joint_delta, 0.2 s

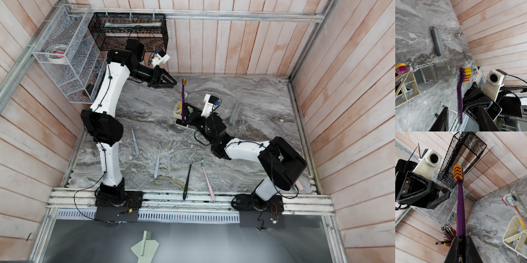R joints 47 88 41 51 9 53, 332 18 250, 78 62 5, 40 -43 -81, 9. L joints -12 121 135 -83 60 0, 399 76 307, 0 -88 -48, -39 -44 81, 34. Camera -198 -47 961, 50 2 -87, 3 -100 0

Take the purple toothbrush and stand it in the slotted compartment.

R500496501496503499491 L499501499501500499501
